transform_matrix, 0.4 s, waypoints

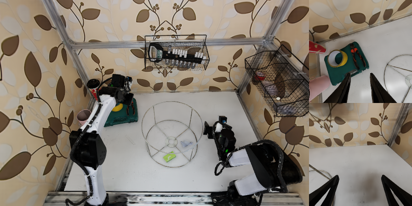R 359 -314 116, 96 -13 -23, -14 -99 -4, 93. L 517 169 223, 58 -16 -80, -38 -92 -9, 39. Camera -107 42 879, 66 -3 -75, -9 -100 -4
right matrix: 0.226 -0.141 0.964 0.359 -0.067 -0.989 -0.129 -0.314 0.972 -0.036 -0.233 0.116; gripper: 0.093
left matrix: 0.721 -0.375 0.582 0.517 -0.352 -0.923 -0.158 0.169 0.597 -0.091 -0.797 0.223; gripper: 0.039

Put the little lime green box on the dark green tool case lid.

left matrix: 0.677 -0.527 0.513 0.439 -0.533 -0.832 -0.152 0.122 0.507 -0.170 -0.845 0.246; gripper: 0.043
